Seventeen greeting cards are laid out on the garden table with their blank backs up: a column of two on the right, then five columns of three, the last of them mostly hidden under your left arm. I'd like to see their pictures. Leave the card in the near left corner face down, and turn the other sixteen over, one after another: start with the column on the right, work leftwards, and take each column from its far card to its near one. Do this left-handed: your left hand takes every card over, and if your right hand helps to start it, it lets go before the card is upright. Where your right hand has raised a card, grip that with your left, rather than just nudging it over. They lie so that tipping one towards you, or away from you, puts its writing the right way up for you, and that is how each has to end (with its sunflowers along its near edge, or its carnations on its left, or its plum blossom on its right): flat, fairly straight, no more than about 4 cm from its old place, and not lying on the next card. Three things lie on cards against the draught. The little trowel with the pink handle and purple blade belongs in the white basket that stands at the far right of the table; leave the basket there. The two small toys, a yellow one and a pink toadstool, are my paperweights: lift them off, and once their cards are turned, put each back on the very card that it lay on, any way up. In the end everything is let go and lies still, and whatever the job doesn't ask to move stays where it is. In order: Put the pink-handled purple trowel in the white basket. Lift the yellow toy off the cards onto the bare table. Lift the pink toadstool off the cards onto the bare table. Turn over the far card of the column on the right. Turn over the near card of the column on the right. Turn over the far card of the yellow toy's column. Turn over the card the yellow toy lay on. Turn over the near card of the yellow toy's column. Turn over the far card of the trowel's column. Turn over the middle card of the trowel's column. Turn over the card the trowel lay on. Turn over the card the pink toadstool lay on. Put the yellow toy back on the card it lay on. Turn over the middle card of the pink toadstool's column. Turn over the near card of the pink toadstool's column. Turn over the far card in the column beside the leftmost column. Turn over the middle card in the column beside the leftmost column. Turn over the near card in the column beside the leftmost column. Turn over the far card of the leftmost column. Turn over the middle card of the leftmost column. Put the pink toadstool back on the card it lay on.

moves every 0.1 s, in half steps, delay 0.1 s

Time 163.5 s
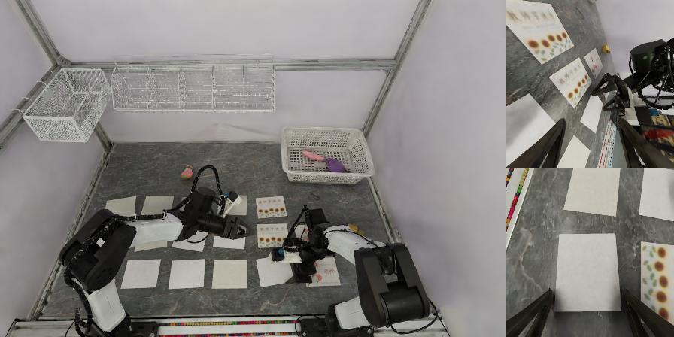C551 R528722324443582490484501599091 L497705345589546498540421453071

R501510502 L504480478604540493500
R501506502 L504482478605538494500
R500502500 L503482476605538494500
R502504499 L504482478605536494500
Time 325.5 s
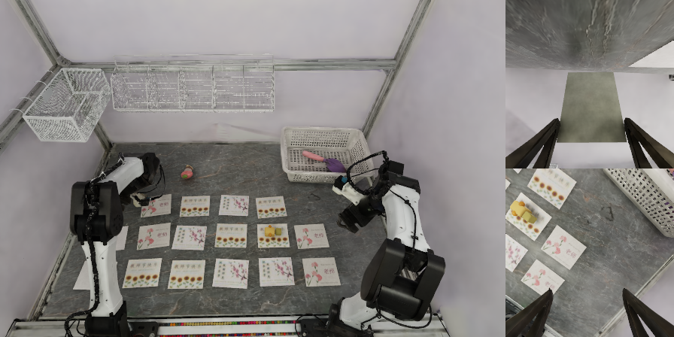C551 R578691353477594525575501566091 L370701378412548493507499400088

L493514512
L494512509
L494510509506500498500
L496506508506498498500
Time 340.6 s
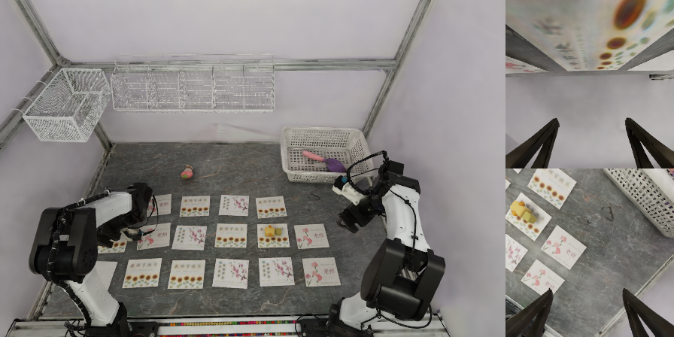C551 R578691353477594525575501566091 L371704348413549497503498400091

hold
L506496501
L512492499
L530484509505496497500
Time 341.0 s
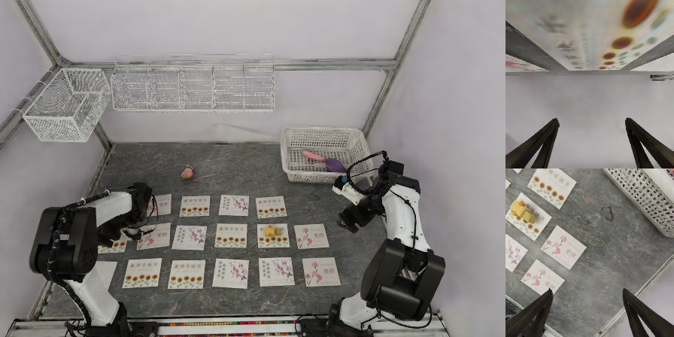C551 R578691353477594525575501566091 L371704348412548497504500400091

L547476519512494492500
L573478554534484479489
L589486575553474464489
L603496599569460448493
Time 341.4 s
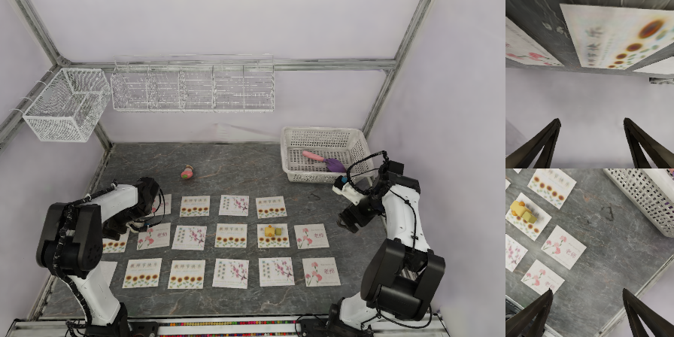C551 R578691353477594525575501566091 L377701355414551499507510401084

L613506609580452436500
L621512618583446427500
L628516621581444421500
L631516626578444416500
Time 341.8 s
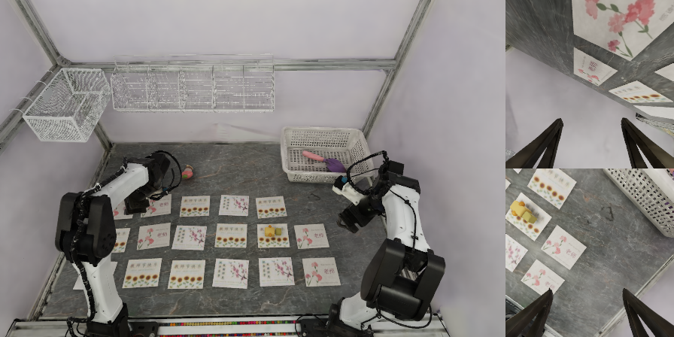C551 R578691353477594525575501566091 L391699375430571509534544417080

L635516631575444411500
L639512638570444407500
L645508646567446403500
L648504651561450398500
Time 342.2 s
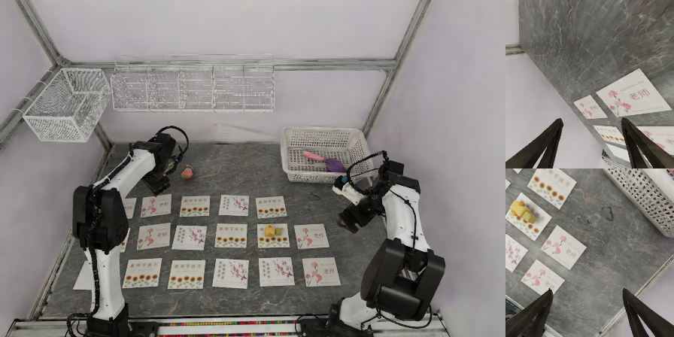C551 R578691353477594525575501566091 L406701395456587523571549450080

L650502650557454396500
L638506636547462403500
L626510622541468411500
L600512587529480432500
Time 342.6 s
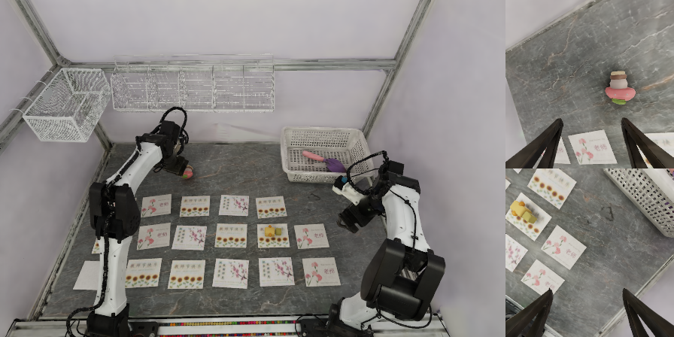C551 R578691353477594525575501566091 L422705415486591539595523481080

L576510562522490451500
L556494539518496469500
L543482531516500477500
L536484521512504485500
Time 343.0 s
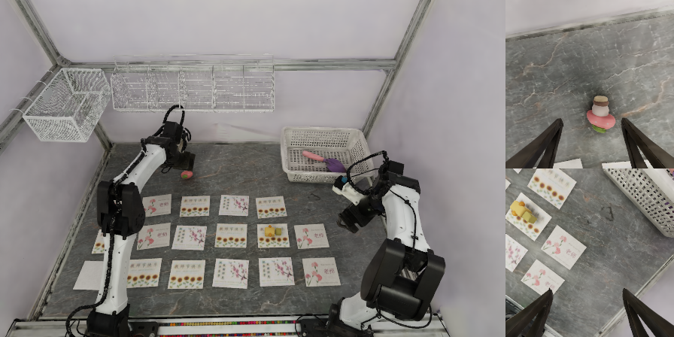C551 R578691353477594525575501566091 L429709422499589545599505491080

L533488516508506487500
L531488513508506490500
L531490513508506490500
L525490512506504491500
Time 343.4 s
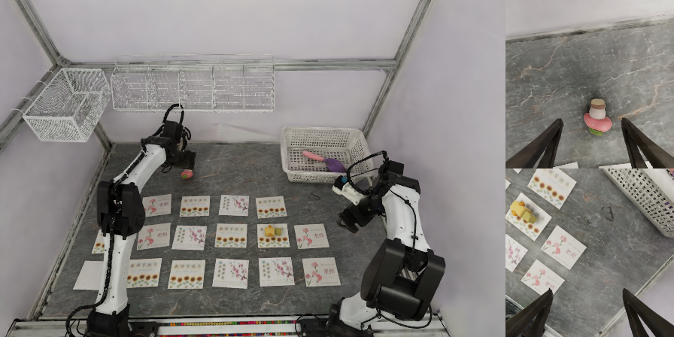C551 R578691353477594525575501566091 L430709423502588547600503491080

L520492508504504495500
L512494504
L505496504
L501496504
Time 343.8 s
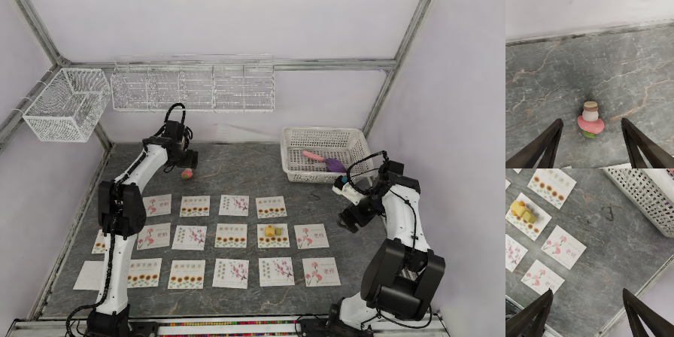C551 R578691353477594525575501566091 L434708424506588548599500489080

L498496504
L498496504
hold
hold
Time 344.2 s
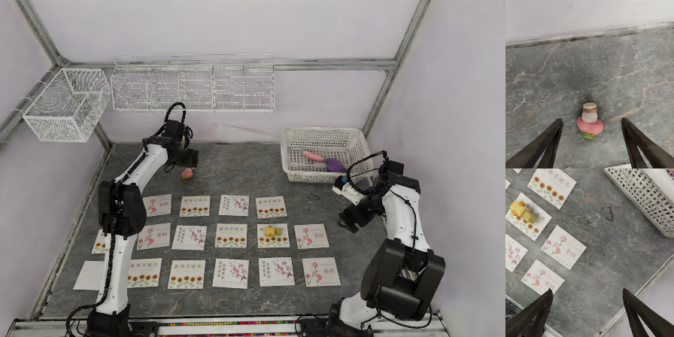C551 R578691353477594525575501566091 L434708425506587549599499489080

L498504497
L498504497
L498504497
L498504497
L498504497
L498512494496500501500
L498522489491498501500
L497542485487496502500
L495558482482494502500
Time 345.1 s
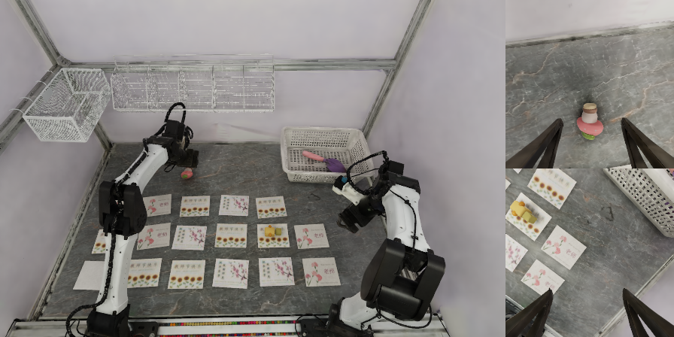C551 R578691353477594525575501566091 L434709424505588548599500490080

L496562483484494501500
L497558488487494502500
L497542492494496502500
L498528494
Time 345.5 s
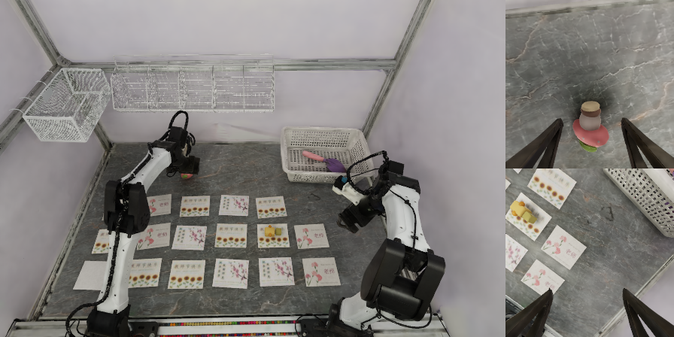C551 R578691353477594525575501566091 L433719422504592540600499492080

L498520497
L500516500
L499508503
L498506501
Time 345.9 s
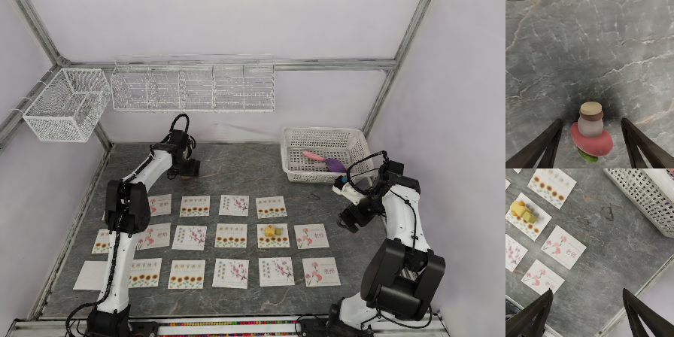C551 R578691353477594525575501566091 L433722422504592540600499492080

L499506498
L498506497
L498506497
L498506497
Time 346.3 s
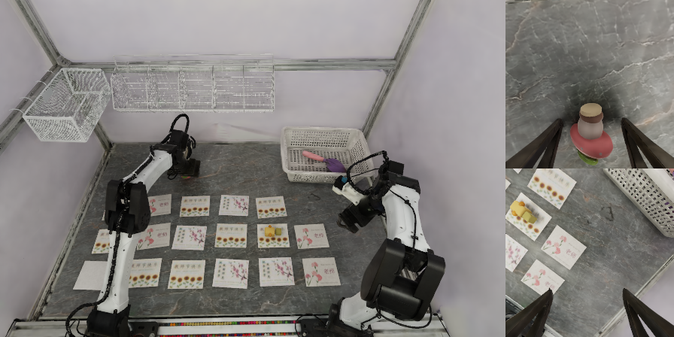C551 R578691353477594525575501566091 L433722422504592540600499492080

hold
hold
L501494502
L501494502
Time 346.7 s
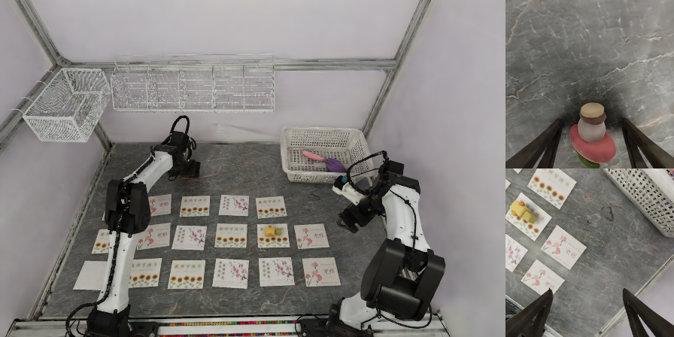C551 R578691353477594525575501566091 L433723421503592540600500493080

L501494502
L501494502
L500494500500500500495
L500494500500500500495
L500494500500500500492
L501494502500500500492
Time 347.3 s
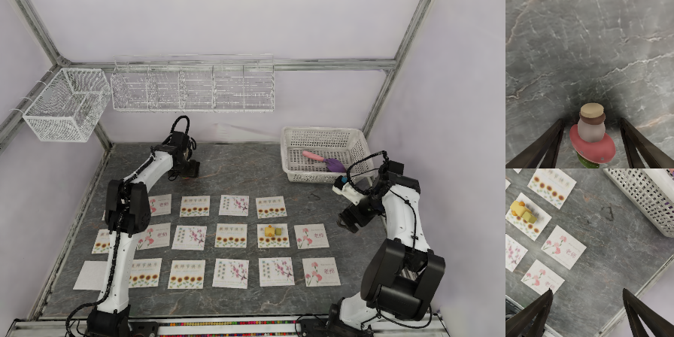C551 R578691353477594525575501566091 L433723421503592540600500493074

L500494500500500500492
L500494500500500500492
L501496502500500500492
L501494502500500500492
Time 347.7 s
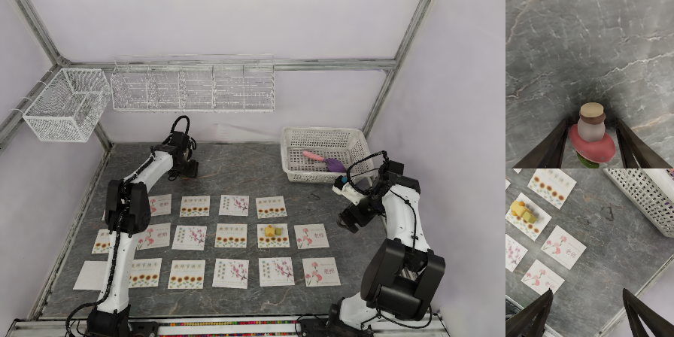C551 R578691353477594525575501566091 L433723421503592539600500493062

L499496503500500500492
L500502500500500500492
L499506498500500500492
L499506498500500500492
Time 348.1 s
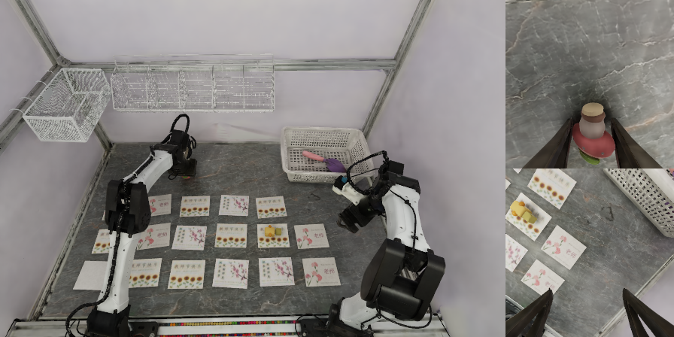C551 R578691353477594525575501566091 L433722422503592540600500493049

L499506498499500498492
L501508497497500499492
L499508496497500499492
L500510493497500499492
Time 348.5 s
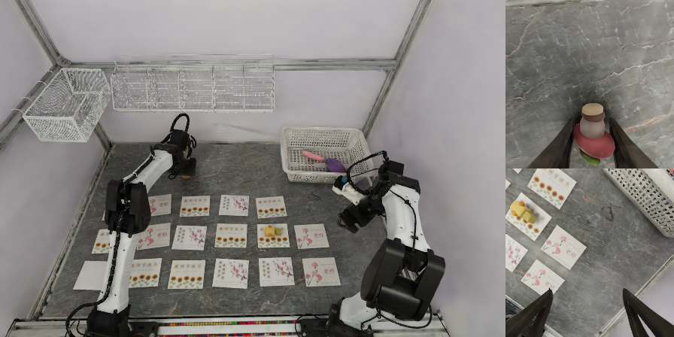C551 R578691353477594525575501566091 L433721423502591542600501493045

L499516488494502499492
L498516487493502500492
L500518486493502500492
L500520483490502500492
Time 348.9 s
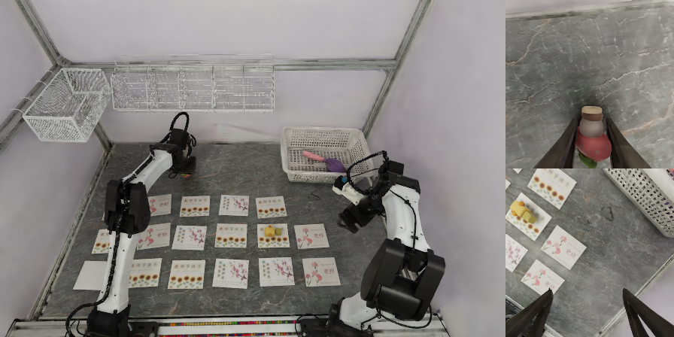C551 R578691353477594525575501566091 L433720424502590544600501493038

L500520483490502500495
L500520483490500500495
L499522481490500500492
L499522481490500500495
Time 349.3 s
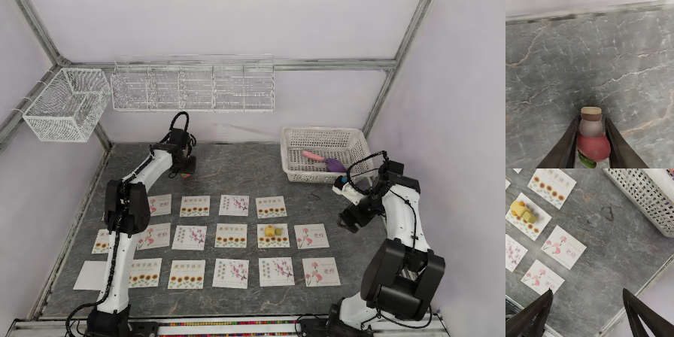C551 R578691353477594525575501566091 L433719425502589545600501493035

L499524481489500498495
L499526481487500499492
L499518481487500499495
L501510480487500499495
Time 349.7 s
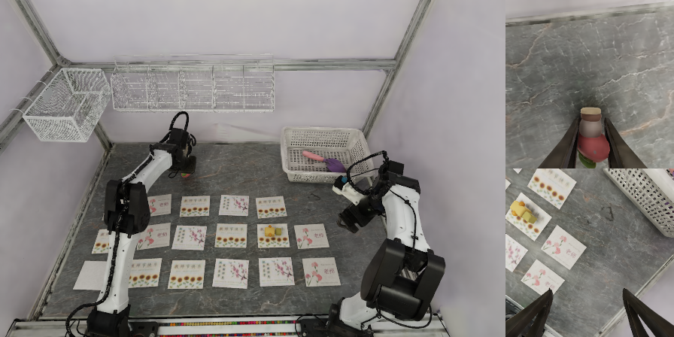C551 R578691353477594525575501566091 L433719425502589545600501493033

L499490481490500500492
L499470484493500500495
L499448488499500498492
L499426496504500499492
